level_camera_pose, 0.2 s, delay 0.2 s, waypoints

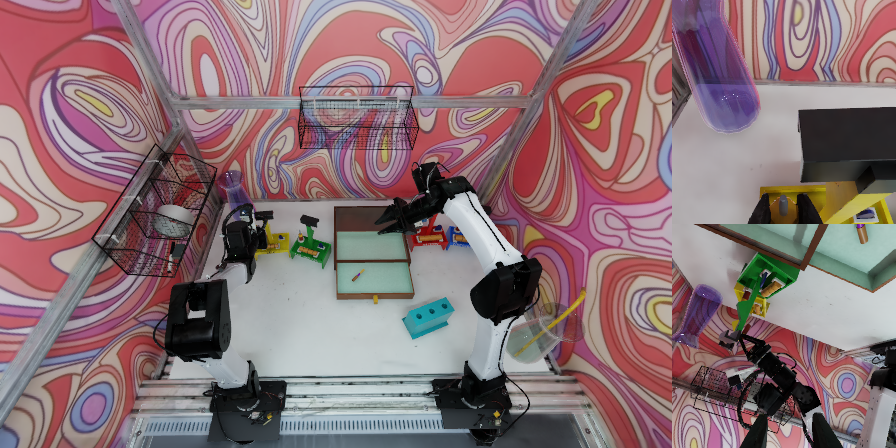R 123 624 506, -76 65 4, 21 31 -93, 26. L -287 739 597, -9 41 91, 100 2 9, 13. Camera 885, -1 77 64, 100 1 0
R531656377424565504521531407026 L428685399491541591600502509013

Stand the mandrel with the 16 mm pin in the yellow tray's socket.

R531656376424564505520531407026 L428687403492542590600503508008
